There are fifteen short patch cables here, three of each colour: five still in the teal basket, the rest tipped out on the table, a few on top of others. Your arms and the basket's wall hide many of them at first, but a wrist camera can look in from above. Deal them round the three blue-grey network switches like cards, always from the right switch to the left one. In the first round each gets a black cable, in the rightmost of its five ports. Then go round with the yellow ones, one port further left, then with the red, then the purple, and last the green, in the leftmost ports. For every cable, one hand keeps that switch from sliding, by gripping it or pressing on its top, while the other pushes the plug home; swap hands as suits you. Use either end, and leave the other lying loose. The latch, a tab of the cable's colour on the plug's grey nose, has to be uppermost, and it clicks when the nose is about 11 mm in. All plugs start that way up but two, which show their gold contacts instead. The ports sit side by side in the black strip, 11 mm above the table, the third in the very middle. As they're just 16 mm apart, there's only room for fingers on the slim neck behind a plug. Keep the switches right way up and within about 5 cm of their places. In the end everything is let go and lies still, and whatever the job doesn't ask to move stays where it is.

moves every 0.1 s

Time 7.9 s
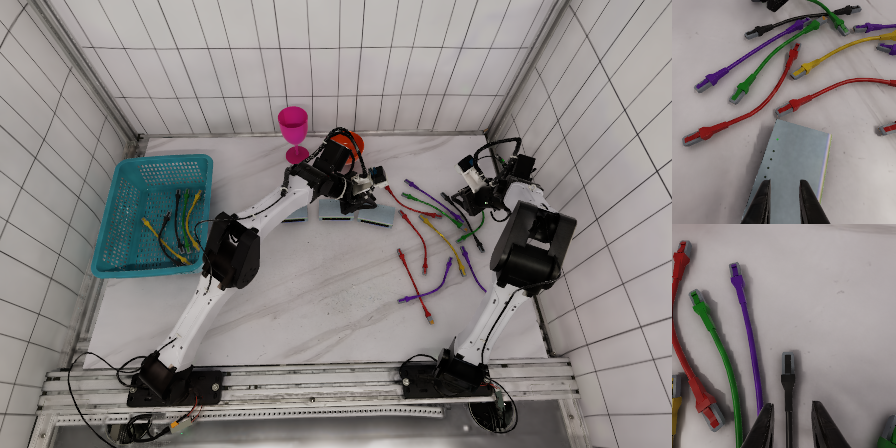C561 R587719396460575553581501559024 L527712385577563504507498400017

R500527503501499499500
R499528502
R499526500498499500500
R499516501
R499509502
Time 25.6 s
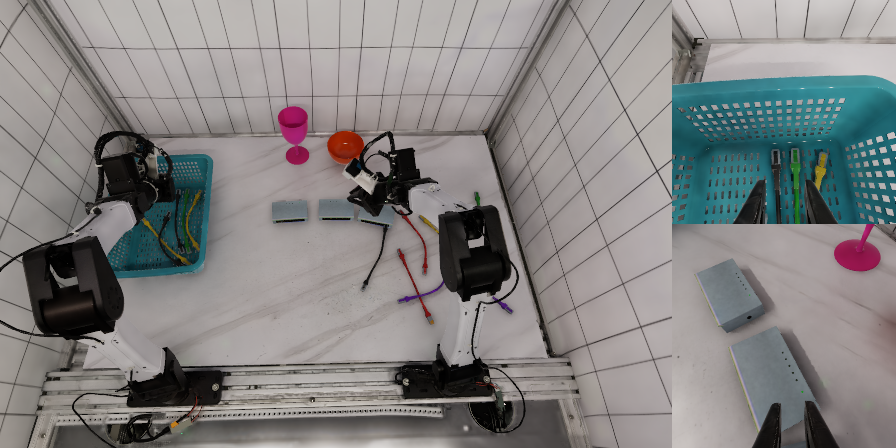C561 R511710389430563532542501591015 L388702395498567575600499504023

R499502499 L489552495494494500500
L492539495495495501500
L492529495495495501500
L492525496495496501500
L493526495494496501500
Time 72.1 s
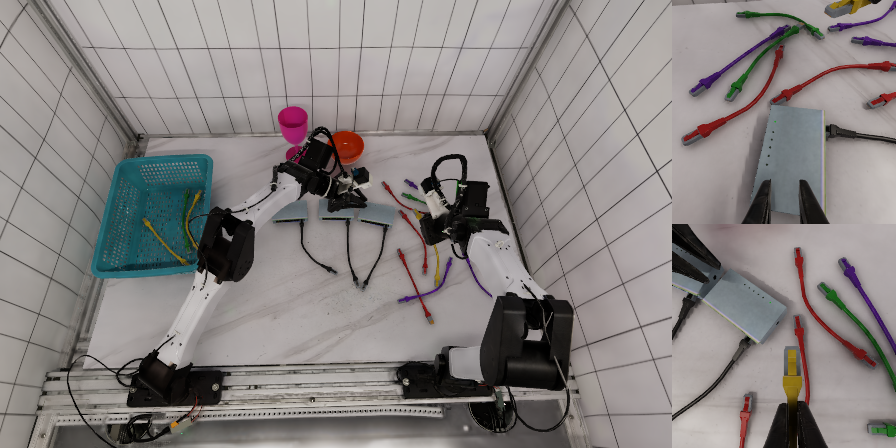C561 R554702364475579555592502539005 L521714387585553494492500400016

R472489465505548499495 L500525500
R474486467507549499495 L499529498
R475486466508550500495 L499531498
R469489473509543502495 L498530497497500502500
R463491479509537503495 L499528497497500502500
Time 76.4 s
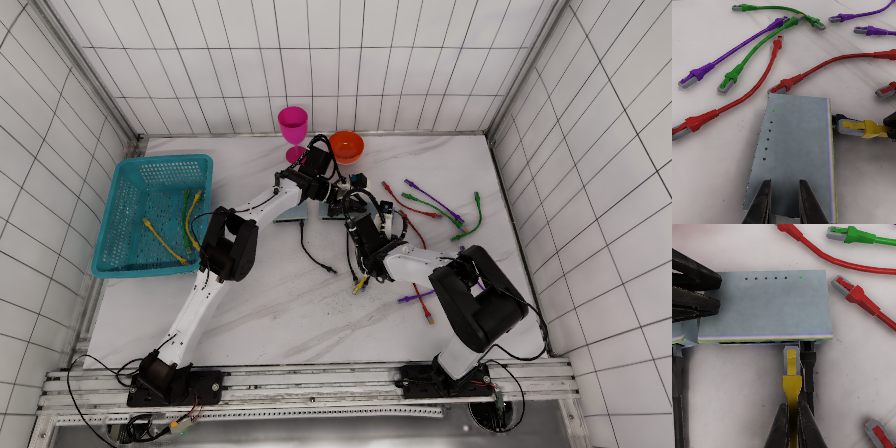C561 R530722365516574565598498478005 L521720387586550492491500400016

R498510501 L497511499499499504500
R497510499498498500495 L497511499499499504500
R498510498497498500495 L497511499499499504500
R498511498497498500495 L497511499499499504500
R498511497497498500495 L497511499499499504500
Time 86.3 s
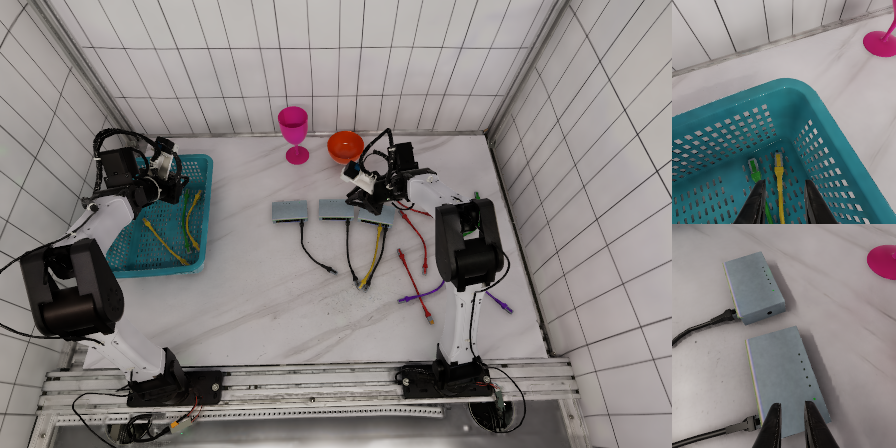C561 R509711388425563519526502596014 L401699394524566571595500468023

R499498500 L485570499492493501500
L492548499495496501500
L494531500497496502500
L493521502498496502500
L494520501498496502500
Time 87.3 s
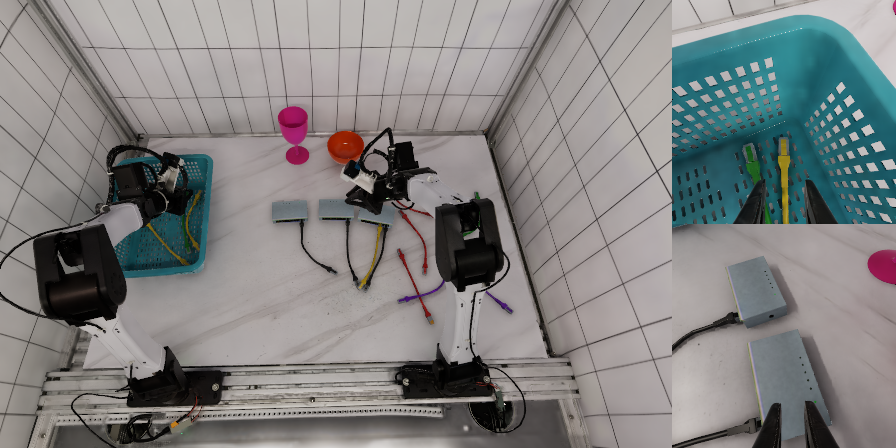C561 R509710388424562519526502597014 L399712393522569569596499471023

L497513497497498501500
L498504500
hold
hold
hold
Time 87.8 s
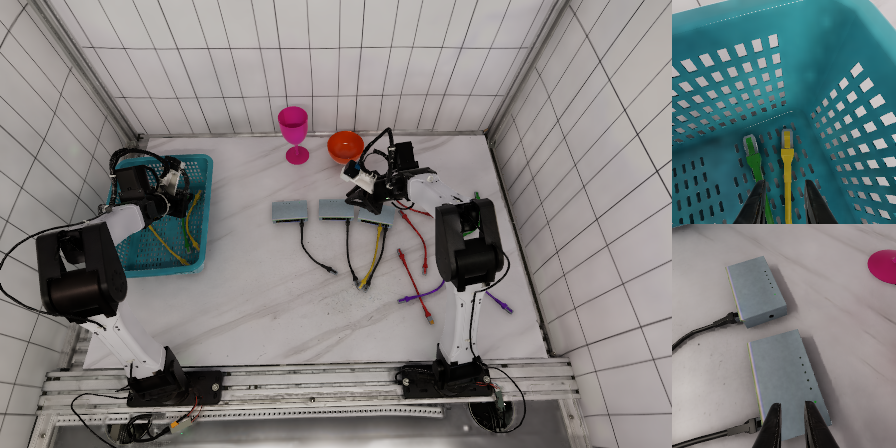C561 R509710388424562519526502597014 L398715393520571568596499473023

hold
L502501504
L503502509502500500500
L503509511
L504513513504501501500
L503518510503501501500
L504522506
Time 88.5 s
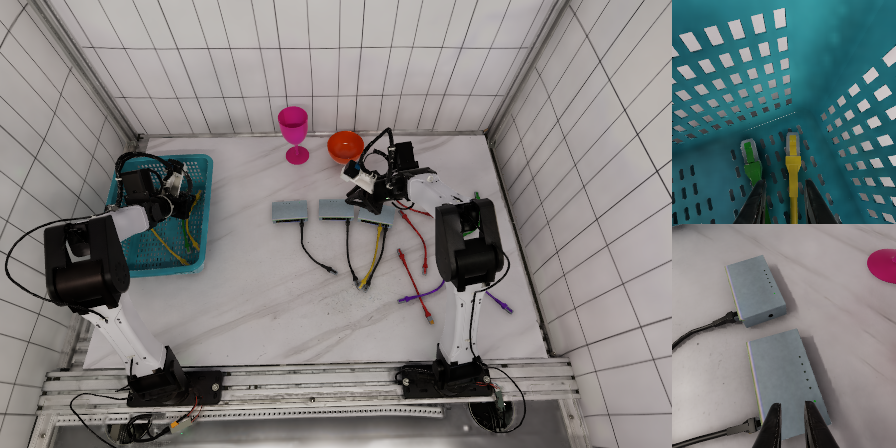C561 R509710388424562519526502597014 L397721395519570569596500474023

L504520501500501500500
L505518498
L504508500
L504503501
L504501501
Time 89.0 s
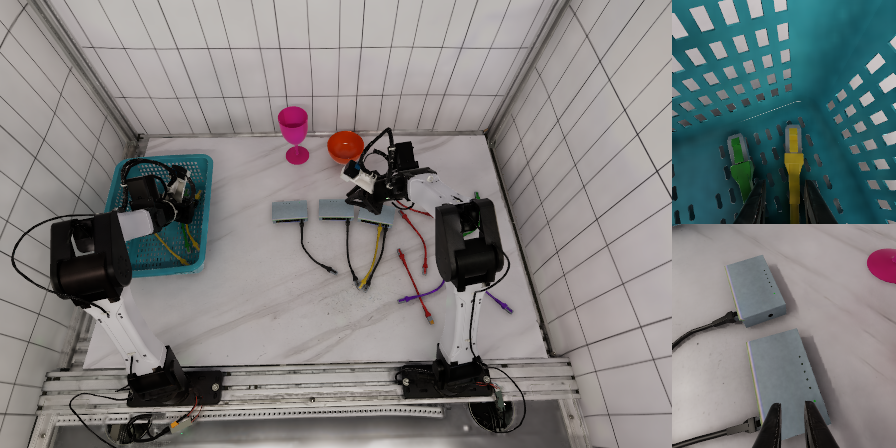C561 R509710388424562519526502597014 L398726395519570569596499474023

L504502500
L504502499
L504502499
L504503499
L503502499
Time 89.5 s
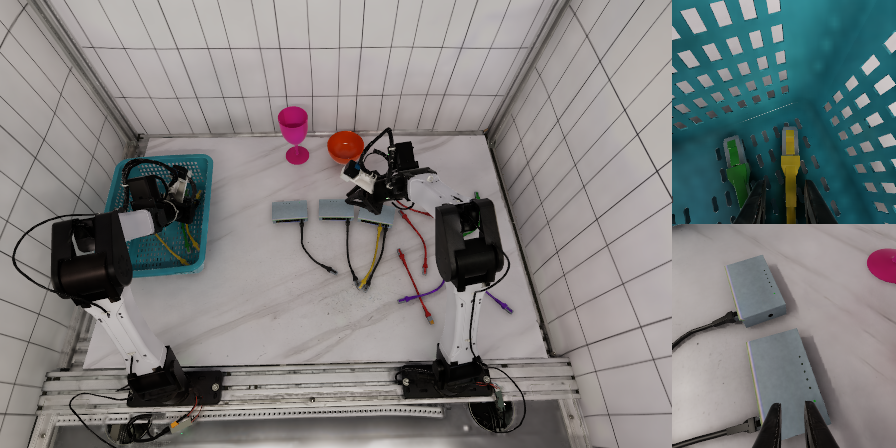C561 R509710388424562519526502597014 L398726395520570569596500473023

L502501499
hold
hold
L500501499499500500477
L500501499499500500477
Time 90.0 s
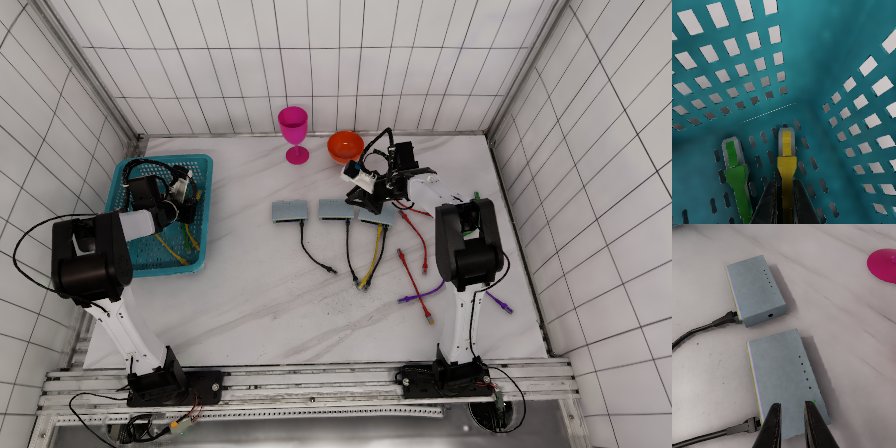C561 R509710388424562519526502597014 L399726395520570569596500473007

L500501499499500500491
L500501499499500500495
L500501498498500499495
L501502498498500499495
L501498493495500499495
L502493489493500498495
L503472487491500498495
L503451486491500498495
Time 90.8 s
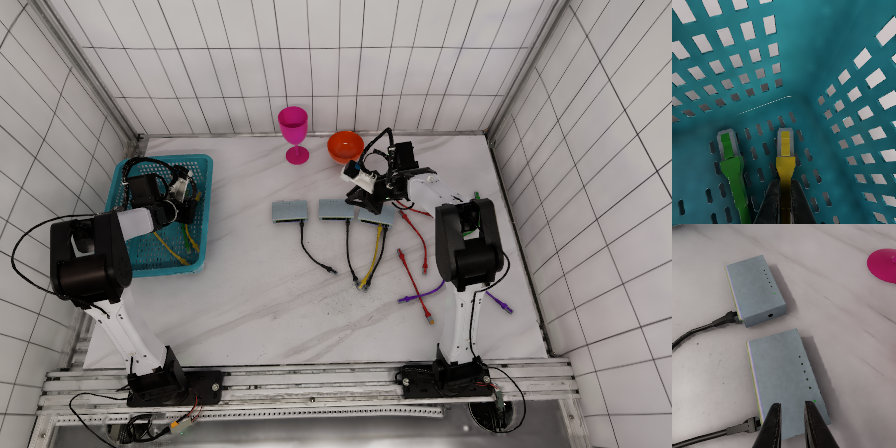C561 R509710388424562519526502597014 L399725393521574564596496473006

L502426489494500499495
L500406497
L499396501503499500495
L498396501503498500495
L507410496504495501495
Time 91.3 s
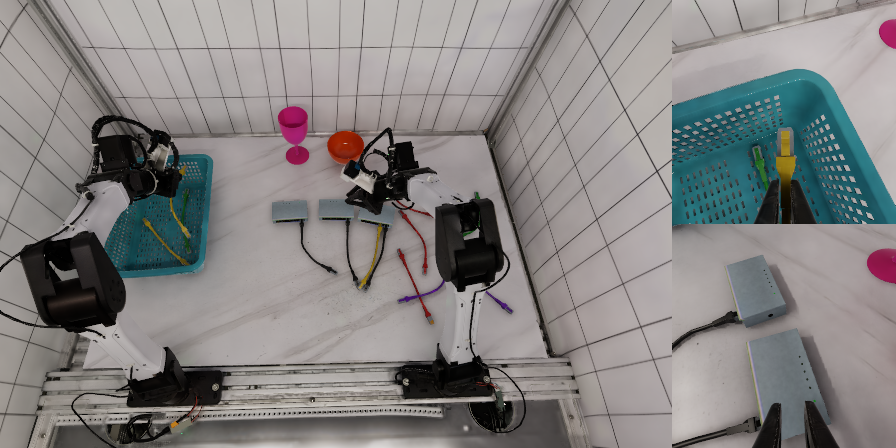C561 R509710388424562519526502597014 L399692395520573565596497474006

L515420493505492501495
R500502501 L538445478504490501495
R500503502501500500500 L553459471504488501495
R500507502 L564473462504487500495
R500509502 L567482458503485500495
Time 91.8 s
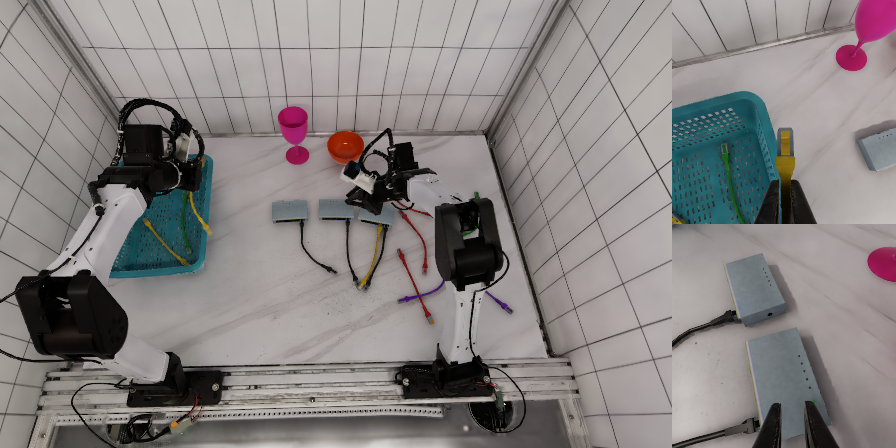C561 R509711388424563519526502597014 L421678385515573566598499479006

R500512501 L564486459504484500495
R500513501 L562485462505483500495
R500512502 L560485462505482500495
R500512503 L559485462505482499495
R500511503 L558486461505482499495
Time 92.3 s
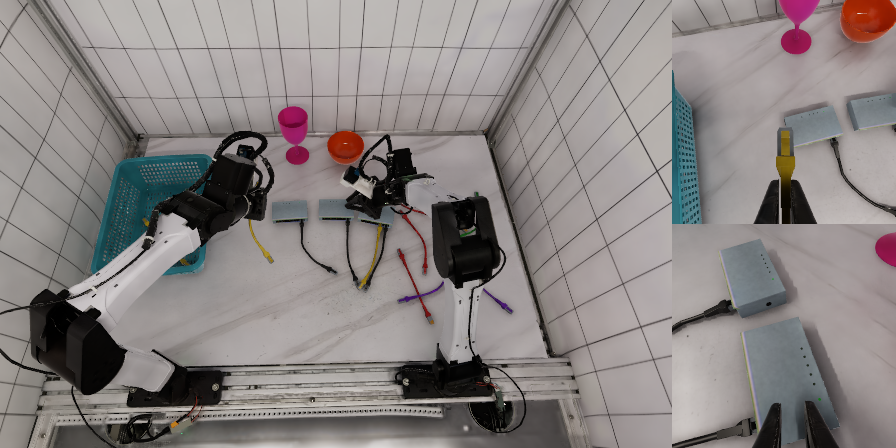C561 R509717388424563518526503597014 L456679367509574566599502485006

R500512502 L558485463505482499495
R500512502 L562486469507482497495
R500511502 L566489472507483496495
R500511502 L569506473507485495495
R500511502 L573519474507486493495
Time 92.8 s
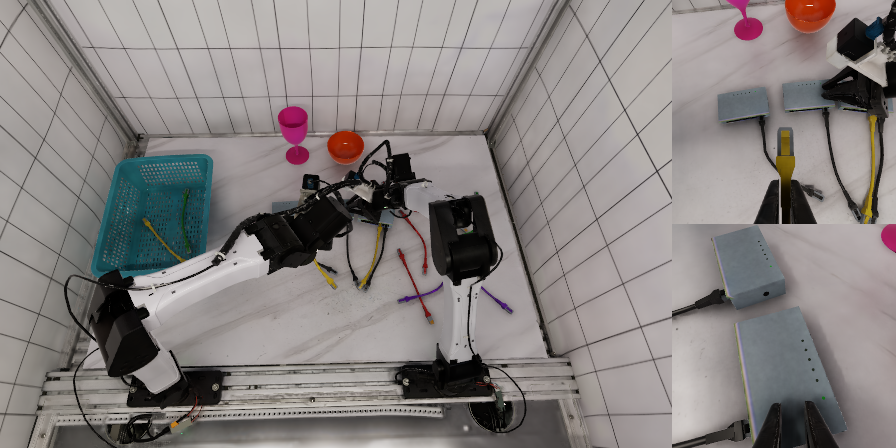C561 R509721388424562519526502597014 L490681352505573569600500492006

R500511501 L562540482507490494495
R500513500 L552554491506493495495
R501513499 L529555512506495496495
R501513498 L512553529506495497495
R501513498498500498500 L501544541505496498495
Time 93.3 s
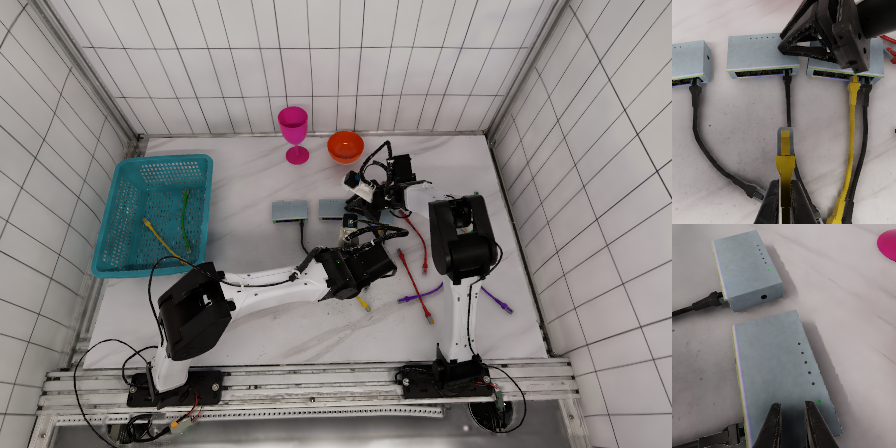C561 R509721388423560520525501597014 L507708348502573569600502495006

R501513497497500497500 L498536549505496498495
R501513498497501497500 L497525545505497498495
R501513497497501497500 L497521536503498499495
R502513498497501497500 L500510522
R503512498497501497500 L502503513
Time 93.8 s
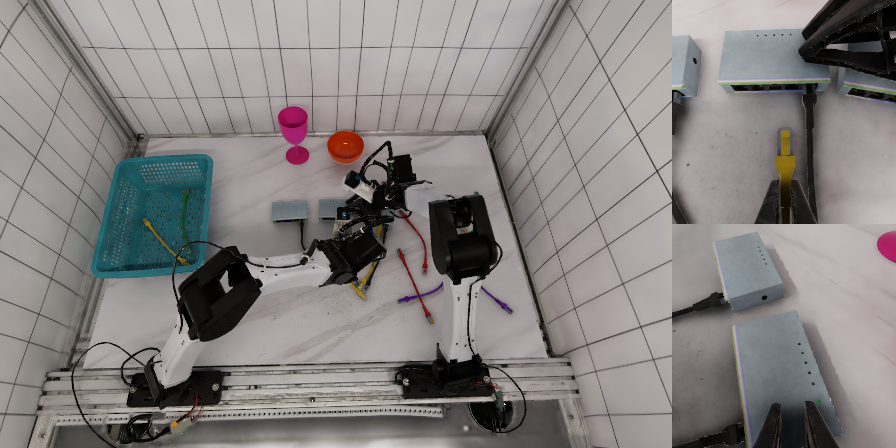C561 R509721388422560520525501597014 L504720360498572570600502500006

R503512498498501497500 L503496509
R503512498498501497500 L502493508
R503512498498501496500 L501494507
R503512498498501496500 L500494507
R503512498497502496500 L500495506
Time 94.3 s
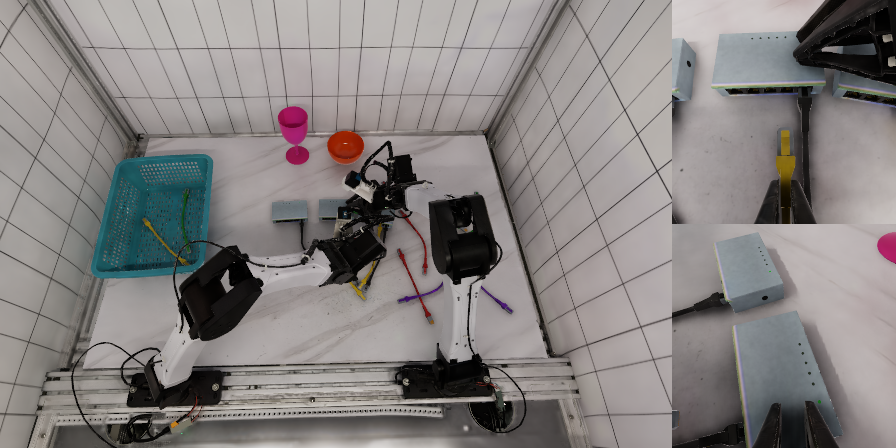C561 R509721388422559519525501597014 L504720361500571570600501499006

R503512498497502496500 L499495505
R503512498497502496500 L500495504
R503512498497502496500 L501496502
R503512498497502496500 L501496502
R503512498497502496500 L501496501
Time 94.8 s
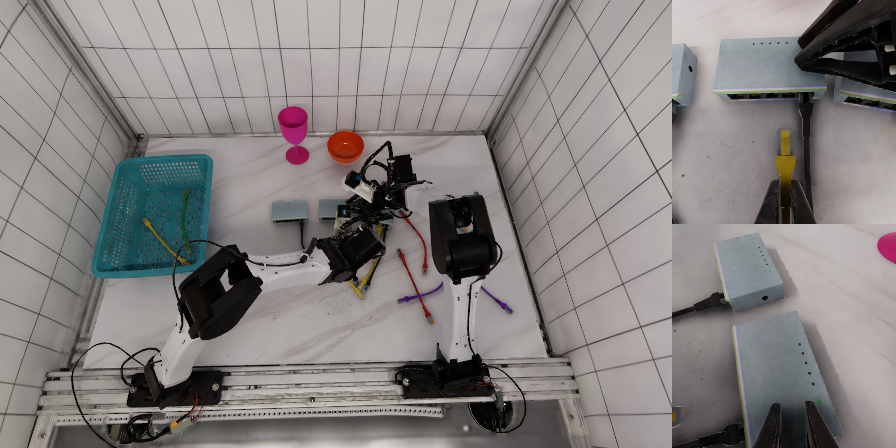C561 R509721388422559519525501597014 L504720362500571570600501499006

R503512498497502496500 L500497501
R503512498497502496500 L500498501
R503512498497502496500
R503512498497502496500
R503512498497502496500
R503512498497502496500
R503512498497502496500
R503512498497502496500 L501500502
R503512498497502496500 L502501504
R503512498497502496500 L502506508
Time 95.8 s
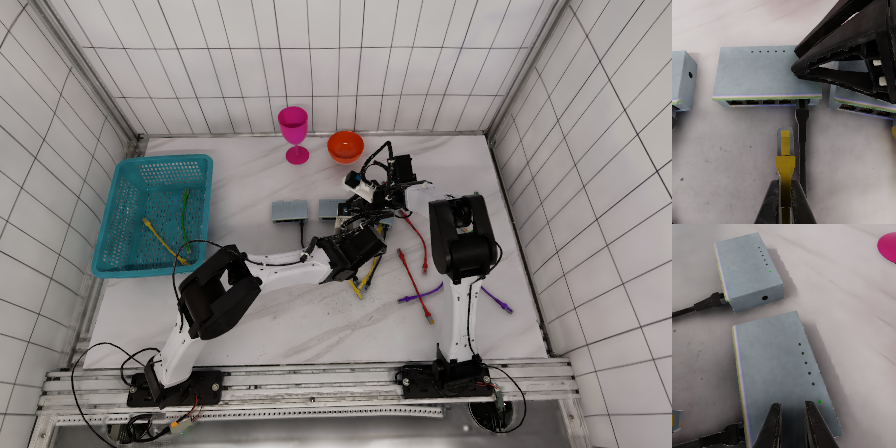C561 R509721388422559519525501597014 L505718363500570572600500500006

R503512498497502496500 L501512512500501501495
R503512498497502496500 L499519514
R503512498497502496500 L499522515
R503512498497502496500 L501518512
R503512498497502496500 L503514508498501500495
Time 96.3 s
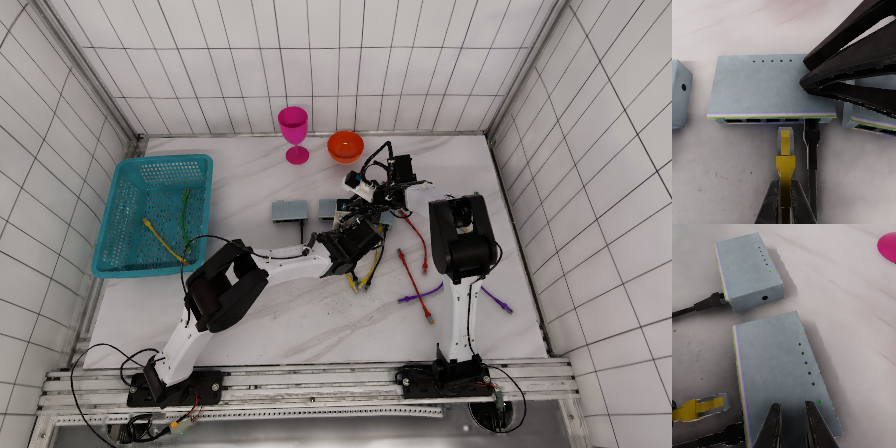C561 R509721388422559519525501597014 L504722369498569572600502501006

R503512498497502496500 L504509503
R503512498497502496500 L505508500
R503512498497502496500 L503509498
R503512498497502496500 L502510497
R503512498497502496500 L502511497497502501495
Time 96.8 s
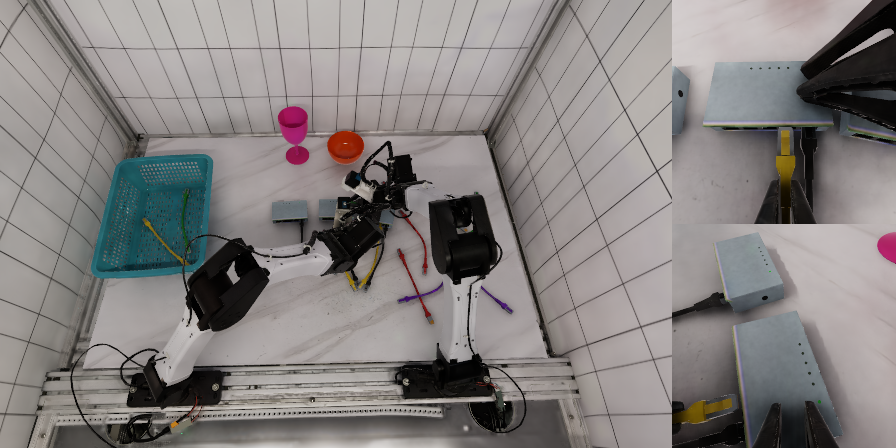C561 R509721388422559519525501597014 L504722370499569573600501501006

R503512498497502496500 L501511497497502501495
R503512498497502496500 L501509497
R503512498497502496500 L501506498
R503512498497502496500 L501502499
R503512498497502496500
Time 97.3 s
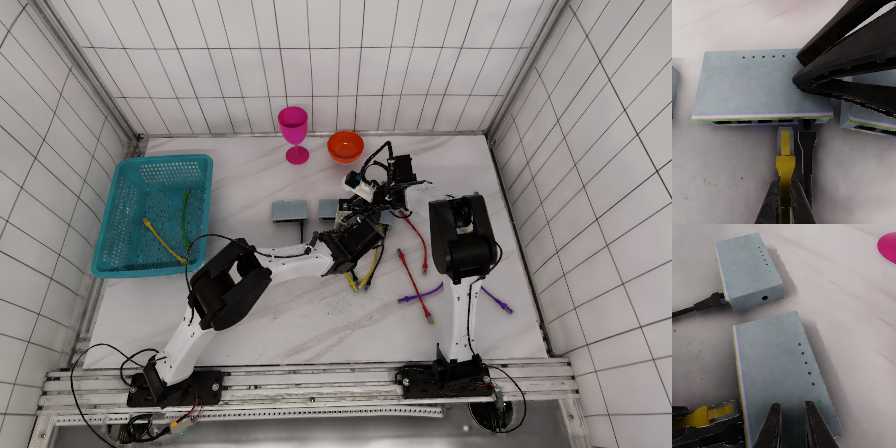C561 R509721388422559519525501597014 L505724369500571571600501499006

R503512498497502496500
R503512498497502496500
R503512498497502496500
R503512498497502496500 L499501501
R503512498497502496500 L500501502
R503512498497502496500 L499501504
R503512498497502496500 L500500506
